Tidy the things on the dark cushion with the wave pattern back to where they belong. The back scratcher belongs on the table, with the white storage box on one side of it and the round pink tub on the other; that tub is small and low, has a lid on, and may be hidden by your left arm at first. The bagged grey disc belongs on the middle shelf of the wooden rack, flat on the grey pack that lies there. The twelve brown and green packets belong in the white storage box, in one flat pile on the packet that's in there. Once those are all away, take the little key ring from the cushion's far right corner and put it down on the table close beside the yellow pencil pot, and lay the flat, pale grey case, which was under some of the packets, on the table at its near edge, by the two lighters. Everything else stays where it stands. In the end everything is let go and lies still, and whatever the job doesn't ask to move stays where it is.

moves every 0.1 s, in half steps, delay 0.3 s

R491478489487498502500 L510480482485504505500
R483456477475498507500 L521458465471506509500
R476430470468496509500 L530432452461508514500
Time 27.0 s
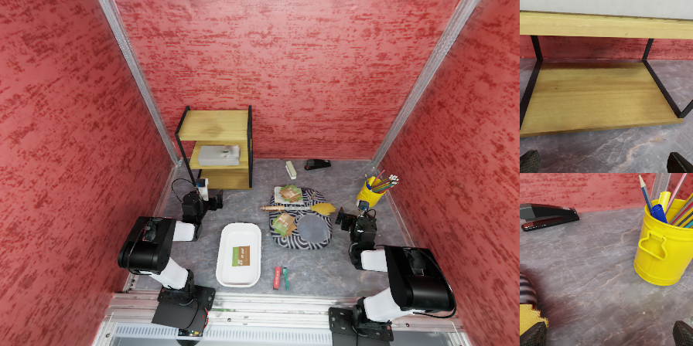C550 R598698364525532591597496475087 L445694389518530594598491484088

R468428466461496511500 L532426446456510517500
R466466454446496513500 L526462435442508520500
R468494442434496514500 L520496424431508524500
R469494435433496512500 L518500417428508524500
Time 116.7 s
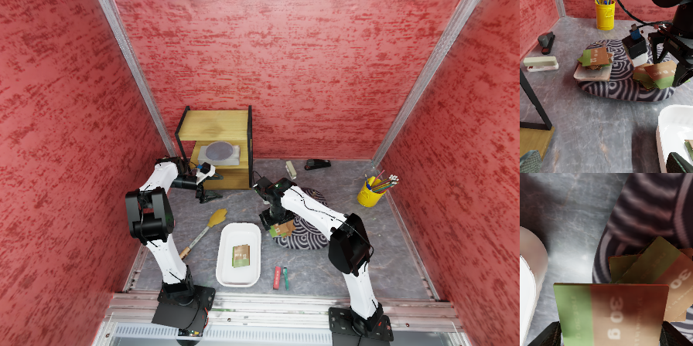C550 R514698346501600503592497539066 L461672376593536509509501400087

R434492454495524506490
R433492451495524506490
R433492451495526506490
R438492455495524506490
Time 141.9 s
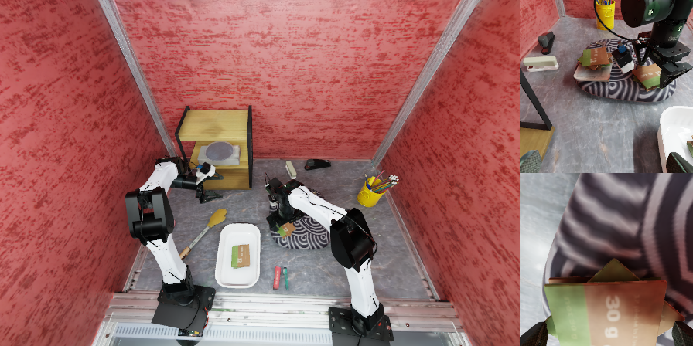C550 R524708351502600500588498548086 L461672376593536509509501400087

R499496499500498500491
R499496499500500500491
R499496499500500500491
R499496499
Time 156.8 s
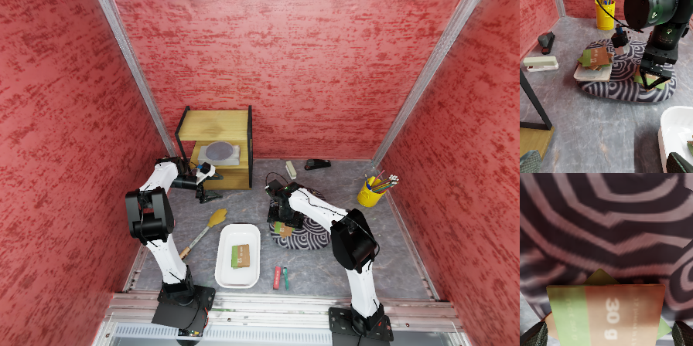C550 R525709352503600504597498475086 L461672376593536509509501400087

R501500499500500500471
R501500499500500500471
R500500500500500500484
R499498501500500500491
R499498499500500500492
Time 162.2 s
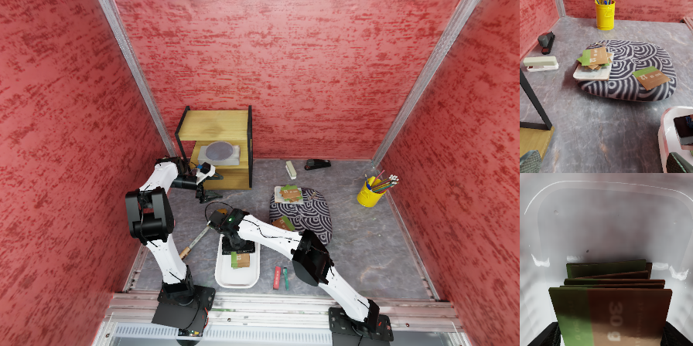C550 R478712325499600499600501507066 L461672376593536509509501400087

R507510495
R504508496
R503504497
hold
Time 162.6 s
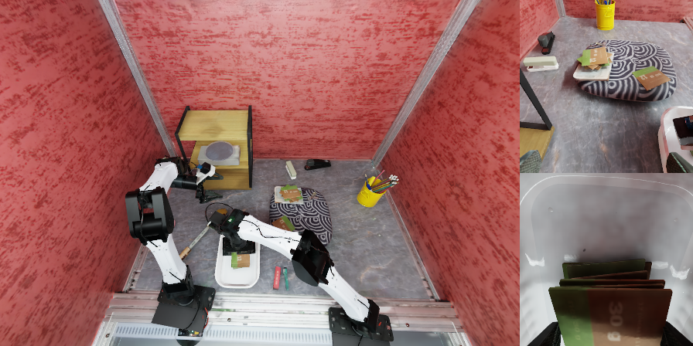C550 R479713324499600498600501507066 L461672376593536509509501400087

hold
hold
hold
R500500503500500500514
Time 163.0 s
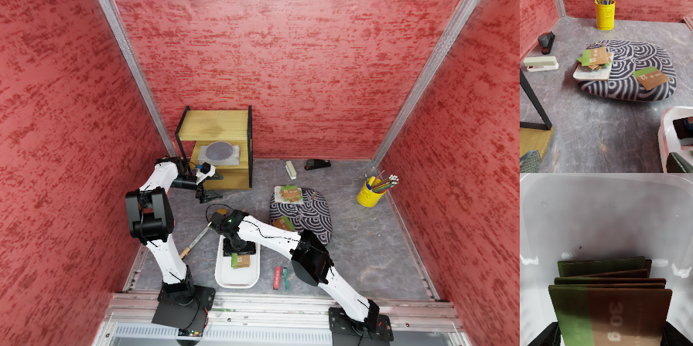C550 R479714324500600497600500507066 L461672376593536509509501400087

R500500503500500500514
R500500503500500500510
hold
hold
hold
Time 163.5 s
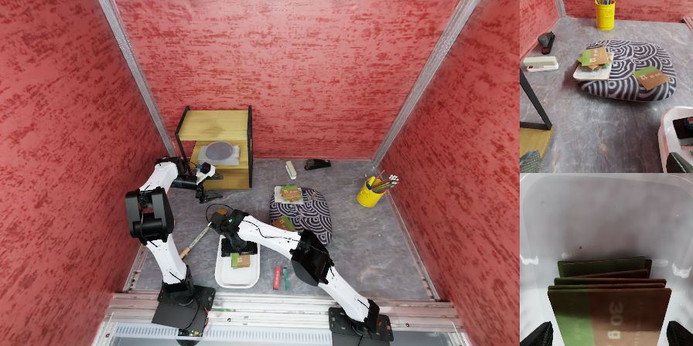C550 R479714324500600497600500507078 L461672376593536509509501400087

R500468500501500501500
R500438500503500505500
R501414501505500507500
R506398502506498508500
R532406515505492507508
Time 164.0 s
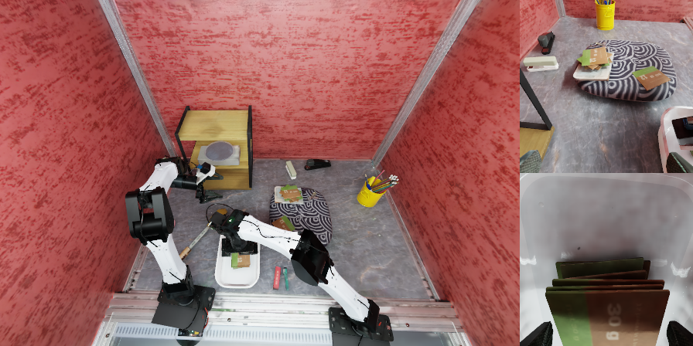C550 R479713324500600496600500507079 L461672376593536509509501400087

R560416526506484505508
R555434522504486504505
R561448528504482504500
R560462529506476505500
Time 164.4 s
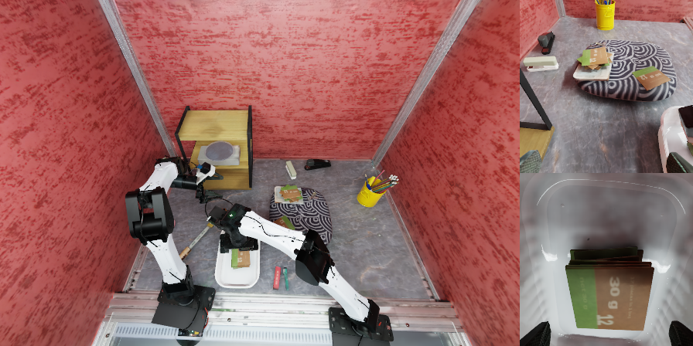C550 R480705325498600497600502509084 L461672376593536509509501400087

R564472527504474504500
R566466537507472507500
R564462546509470508500
R560462540509470508500
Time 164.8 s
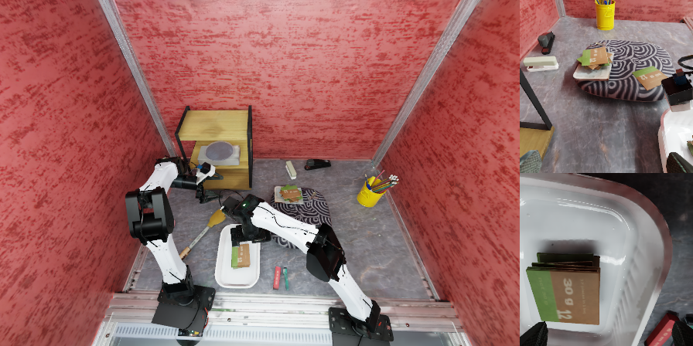C550 R492702330501600496599500516086 L461672376593536509509501400087

R562464539509468508500
R566466540510466506500
R563468537510468506500
R562466539510470506500
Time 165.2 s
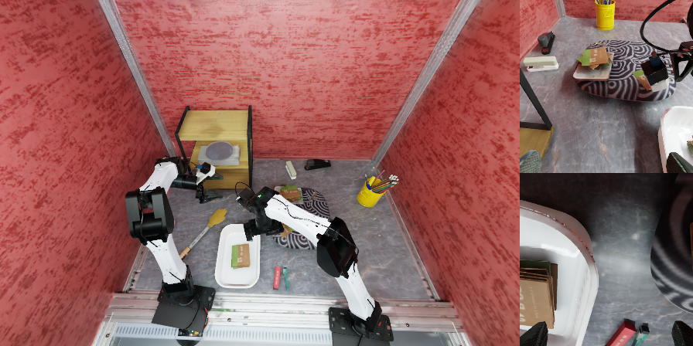C550 R503702337501600495596500527086 L461672376593536509509501400087

R556468536510470504500
R551468532510472504500
R545470527510476504500
R529470515510482504500
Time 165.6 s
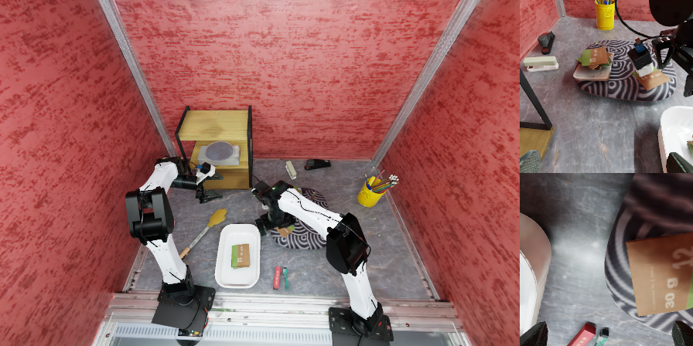C550 R514701343501600495592501539086 L461672376593536509509501400087

R521472513510484504500
R516476512510486504500
R519480512510488504500
R521480513510492504500
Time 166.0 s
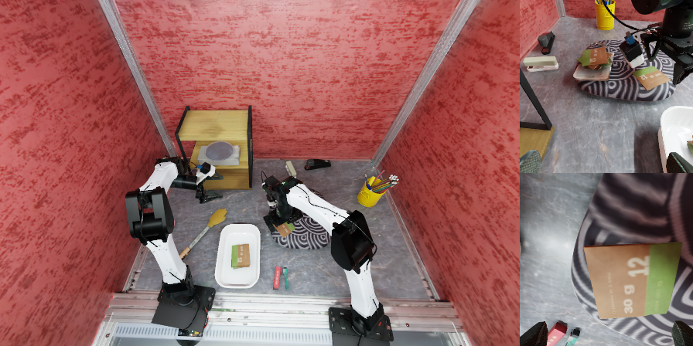C550 R521701347501600495588501547086 L461672376593536509509501400087

R518478513510492504500
R515476513510492504500
R513476512510492504500
R513476509510494504500
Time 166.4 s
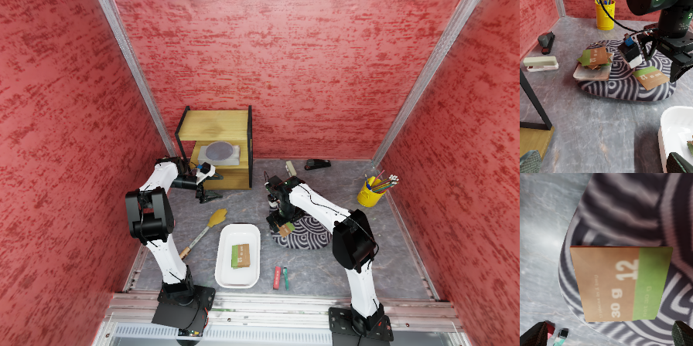C550 R524703348501600495586502551086 L461672376593536509509501400087

R509474508510496504500
R504472504510496504500
R502470504510498504500
R500470503510498504500
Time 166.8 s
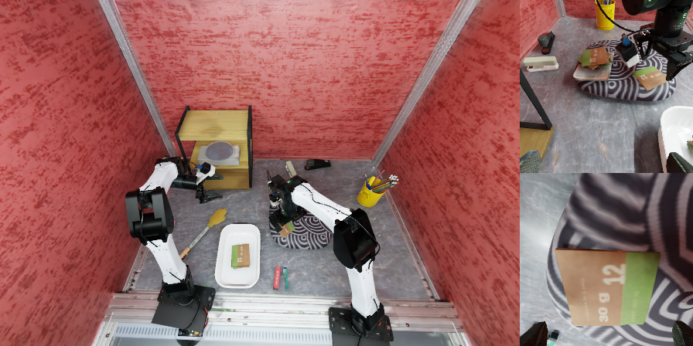C550 R526704349501600495584502554086 L461672376593536509509501400087

R500470503510500504500
R500470503510500504500
R500472503509500502500
R500482503
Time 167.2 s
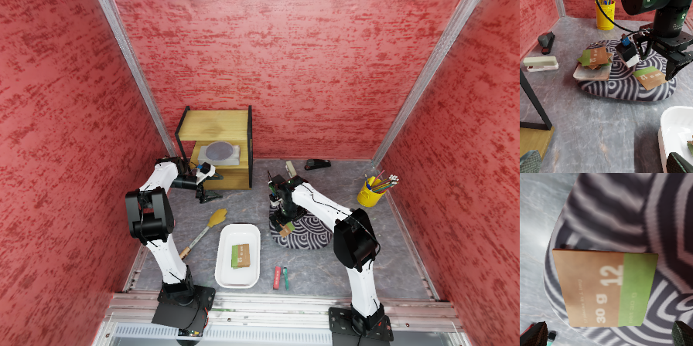C550 R526704350501600496584501555086 L461672376593536509509501400087

hold
R499504499
R499504499
R499504499
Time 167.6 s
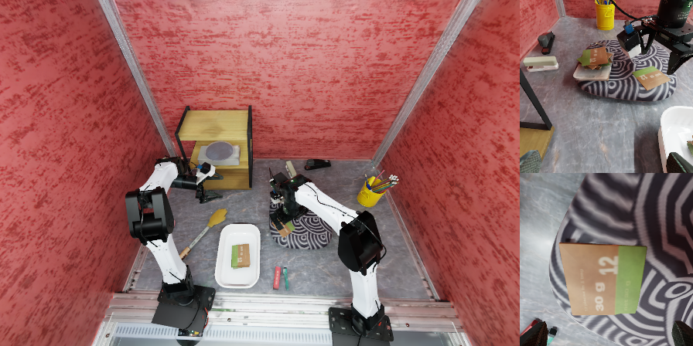C550 R527699350500600500584500555086 L461672376593536509509501400087

R500504500
R500504500
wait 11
R490520502501502496494
R480534504504502493494
R476540506506502490500
R479530505507502493500
R490526505505502497500
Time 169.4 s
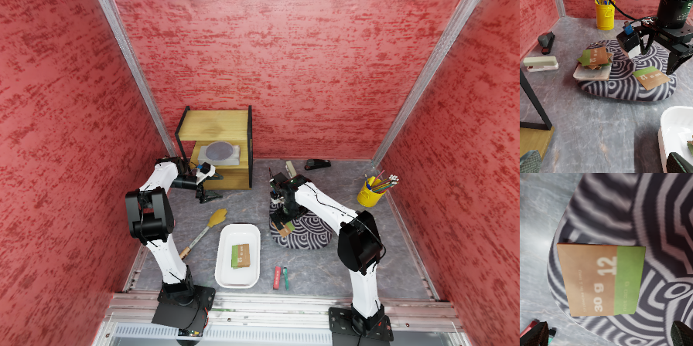C550 R527701350501600500584499554083 L461672376593536509509501400087

R499522507
R502526504
R500524503
R500526503
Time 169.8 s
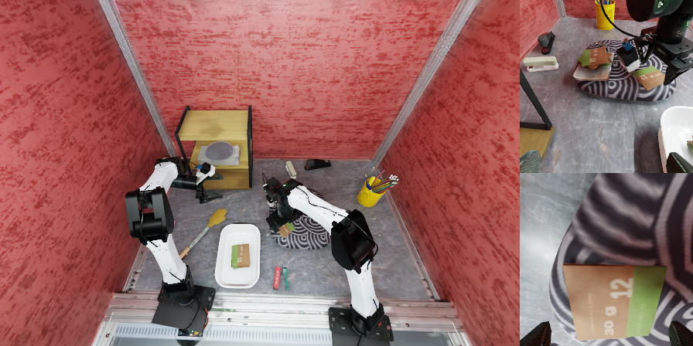C550 R523705350504600502584496554081 L461672376593536509509501400087

R501526501
R501526501
R501522501
R501516501
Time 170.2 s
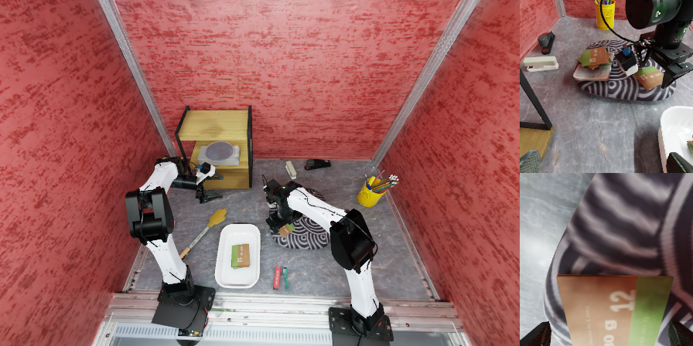C550 R523708351504600502584495554081 L461672376593536509509501400087

R501512501
R501512501
R501512501
R501512501
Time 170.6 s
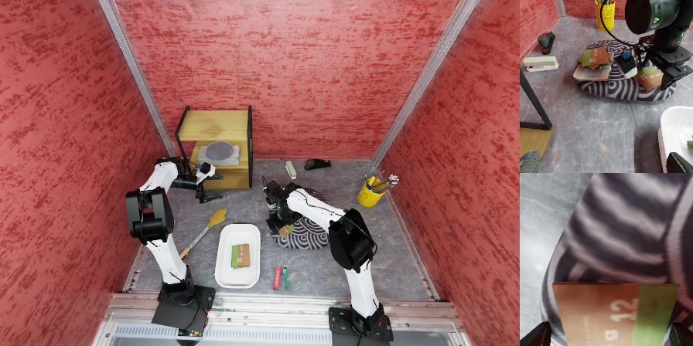C550 R523710351504600502584495554081 L461672376593536509509501400087

R501512501
R503508500
R503506500
R503504500
hold
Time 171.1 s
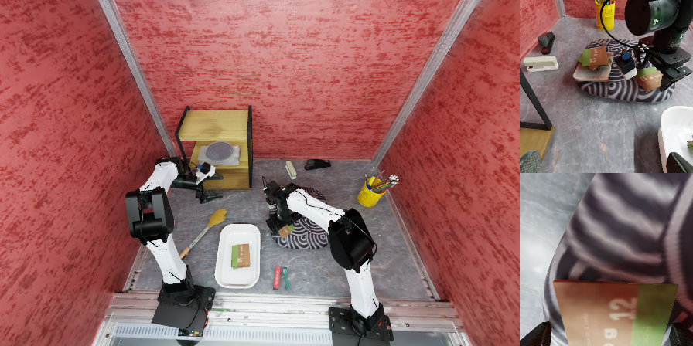C550 R523711351504600503584495554081 L461672376593536509509501400087

hold
hold
R501500499500500497477
R501500499500500497477
R498500496499500501487
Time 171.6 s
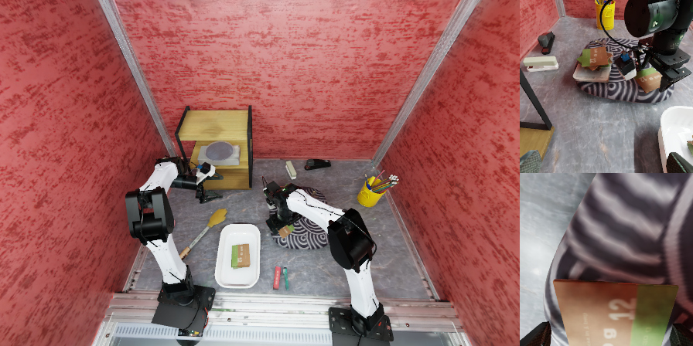C550 R523711351504600503584495554081 L461672376593536509509501400087

R494500495497500503491
R494500495497500503492
R495500493497500503492
R496500496
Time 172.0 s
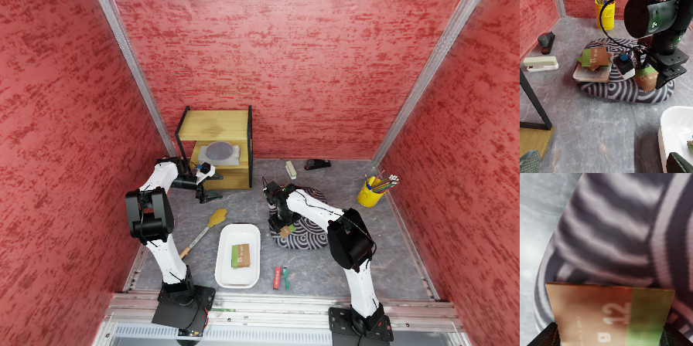C550 R525711352507600504584492553067 L461672376593536509509501400087

R496500496
R496500496
R496500496
R496500496
R496500496
R496500496
R496500496
R497500497
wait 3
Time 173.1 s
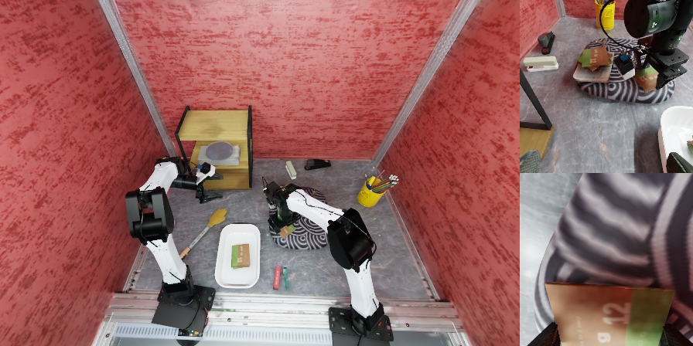C550 R524711352506600504584493553067 L461672376593536509509501400087

R497470497
R496440496
R488418492500502500490
R487402494504504498490
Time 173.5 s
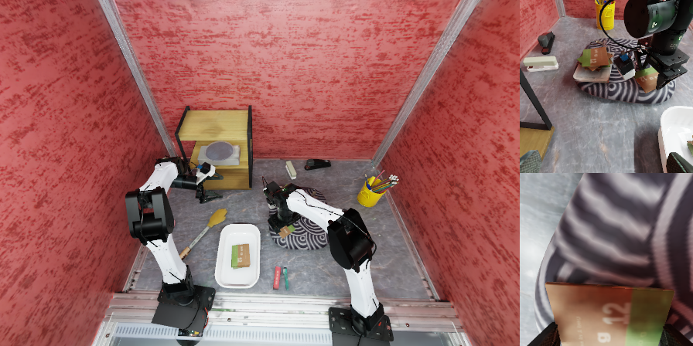C550 R524711352505600504584494553067 L461672376593536509509501400087

R471424482505512497490
R459448468505520494490
R457468467505522494490
R450476469507526495490
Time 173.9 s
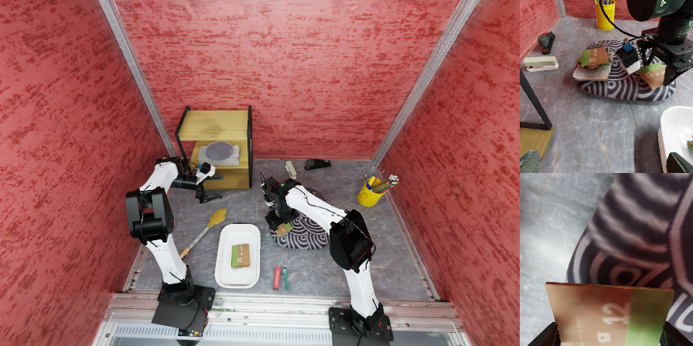C550 R519703350501600501585499553066 L461672376593536509509501400087

R448482475508532497490
R451482480508532497490
R444480479510532498490
R441480479508534500490
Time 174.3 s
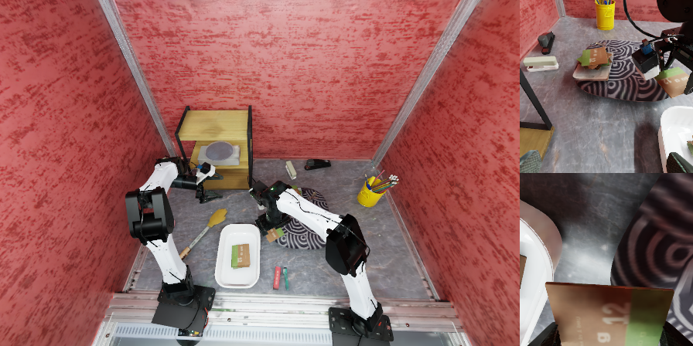C550 R510700341500600498589501546066 L461672376593536509509501400087

R445480483511532499490
R444480479511532499490
R442480478510534498490
R444480482511532499490
